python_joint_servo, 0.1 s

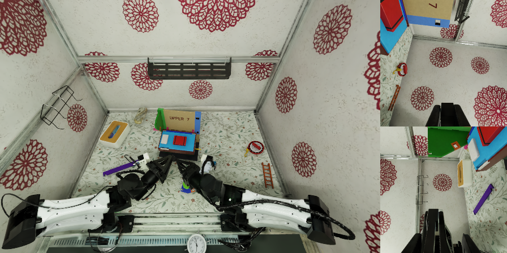R joints 72 50 30 8 29 93, 172 -24 262, 72 68 -14, -7 -12 -99, 40. L joints -67 56 23 34 -27 -97, 199 25 266, 76 -64 2, 5 10 99, 13. Camera -130 -64 879, 64 0 -77, -1 -100 0
right.servo_j([1.255, 0.880, 0.528, 0.146, 0.498, 1.630])
right.gripper.move(0.040)
left.servo_j([-1.169, 0.985, 0.405, 0.588, -0.470, -1.692])
left.gripper.move(0.013)

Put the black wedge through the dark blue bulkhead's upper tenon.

right.servo_j([1.242, 0.874, 0.531, 0.159, 0.472, 1.609])
right.gripper.move(0.041)
left.servo_j([-1.169, 0.985, 0.405, 0.589, -0.470, -1.692])
left.gripper.move(0.000)
